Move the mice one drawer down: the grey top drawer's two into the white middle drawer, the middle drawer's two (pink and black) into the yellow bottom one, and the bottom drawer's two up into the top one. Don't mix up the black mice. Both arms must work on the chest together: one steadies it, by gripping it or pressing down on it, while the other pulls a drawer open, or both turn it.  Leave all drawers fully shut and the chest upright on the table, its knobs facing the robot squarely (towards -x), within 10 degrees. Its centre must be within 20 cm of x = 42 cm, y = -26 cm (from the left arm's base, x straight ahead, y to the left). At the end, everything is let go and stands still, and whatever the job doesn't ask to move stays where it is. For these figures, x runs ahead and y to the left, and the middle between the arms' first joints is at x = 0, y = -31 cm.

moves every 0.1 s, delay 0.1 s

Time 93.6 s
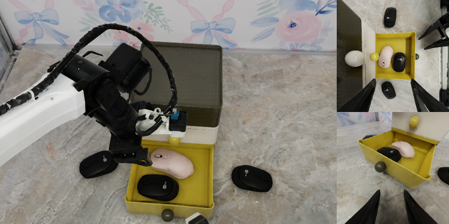C552 R514682314459547578587495549050 L492647345539592505491509401070

L500450513498484491500
L500456519498484491500
L501462523497484491500
L502471530496485492500
L503476534496486492500
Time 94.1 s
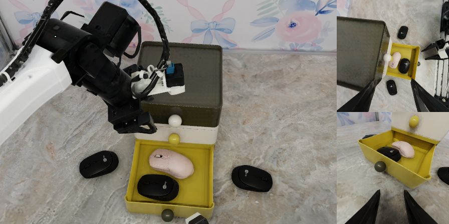C552 R514682314459547578587495549050 L494630354547587514509511401070

L503479537497486491500
L503483539497487491500
L502486540498487491500
L503487542498488491500
L503491543498488491500
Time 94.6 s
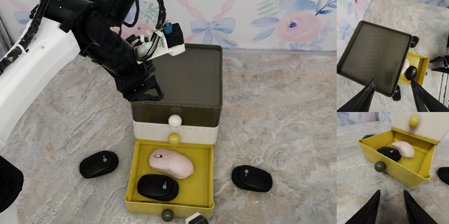C552 R514682314459547578587495549050 L496625370551584519525507403070

L503492545499489491500
L502494544499489491500
L501503541500489492500
L501508536501490492500
L501511531501491493500
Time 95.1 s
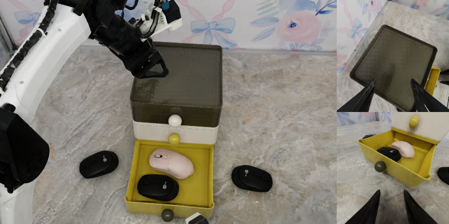C552 R514682314459547578587495549050 L497627387555580524537502407070

L502513523502494494500
L502515516502496495500
L501514510502497496500
L501504508503497496500
L500500500500500500500
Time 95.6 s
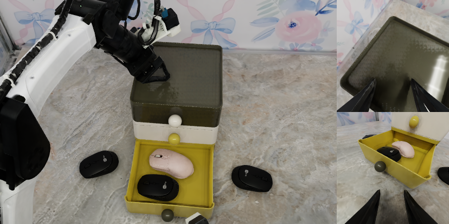C552 R514682314459547578587495549050 L498637392556580524541499409070

L500500500
L499500498
L499499499
hold
hold
